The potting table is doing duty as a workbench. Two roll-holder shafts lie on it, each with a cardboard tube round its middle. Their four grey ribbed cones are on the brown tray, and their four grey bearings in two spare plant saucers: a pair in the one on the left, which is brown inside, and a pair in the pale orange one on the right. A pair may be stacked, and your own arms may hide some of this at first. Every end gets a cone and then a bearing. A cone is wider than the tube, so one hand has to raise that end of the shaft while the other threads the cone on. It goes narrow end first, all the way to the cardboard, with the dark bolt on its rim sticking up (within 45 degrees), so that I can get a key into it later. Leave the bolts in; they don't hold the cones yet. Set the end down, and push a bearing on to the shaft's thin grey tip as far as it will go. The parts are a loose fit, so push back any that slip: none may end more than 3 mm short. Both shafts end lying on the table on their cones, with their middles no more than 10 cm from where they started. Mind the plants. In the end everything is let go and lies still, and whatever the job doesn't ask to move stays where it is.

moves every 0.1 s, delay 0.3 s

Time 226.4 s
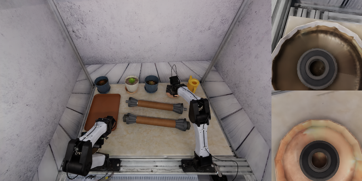C549 R578705431525576561595492471075 L410708317432572491484498599075

R498502497
R499502497
R499502498
R499502498
R499501498
R499501498
R499501498
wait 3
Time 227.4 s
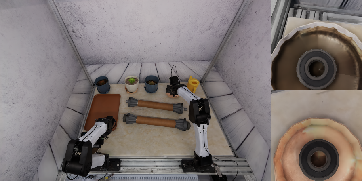C549 R578706431525576560595492471075 L410708317431572491485498599075

hold
R504508507 L492510499
R507517513 L485518498
R507517514 L485517499
R508522517 L487516505
R508521518 L488514510503503501500
R507517520 L486514509503503502500
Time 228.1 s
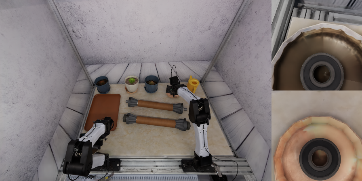C549 R578708431524577560596492472075 L408711314433573488482500598075

R505510518504500500500 L489509508503503503500
R504508517504500500500 L491507509503503503500
R503508516503500500500 L492507509502502503500
R503509516503500500500 L492507507502502504500
R504511514 L492508505501501504500
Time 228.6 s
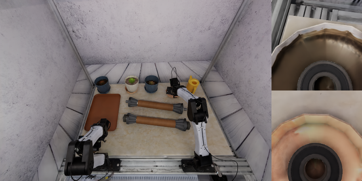C549 R581715434524578558596491472075 L404717314434574489482500598075

R504510511 L493505504501501504500
R503509511 L494505505501501503500
R503510511 L494507504501501503500
R502509511 L495508504501500503500
R503508510 L496506504
